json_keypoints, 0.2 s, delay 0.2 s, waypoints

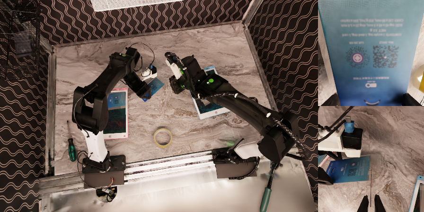R 331 -34 179, 50 44 -75, 55 -83 -12, 10. L 318 96 77, -24 -38 -89, -73 -53 42, 75. Camera -25 36 918, 31 -1 -95, -7 -100 -2
{"right": {"points": [271.5, -86.8, 269.3, 323.1, -22.2, 181.1, 339.3, -46.6, 177.6]}, "left": {"points": [346.5, 141.6, 184.2, 282.7, 71.1, 97.0, 352.4, 121.7, 56.8]}}

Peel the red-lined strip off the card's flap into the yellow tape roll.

{"right": {"points": [229.4, -83.5, 262.0, 281.7, -25.3, 170.2, 294.3, -45.8, 167.7]}, "left": {"points": [346.4, 141.6, 184.0, 287.6, 74.9, 93.7, 347.5, 118.7, 59.3]}}
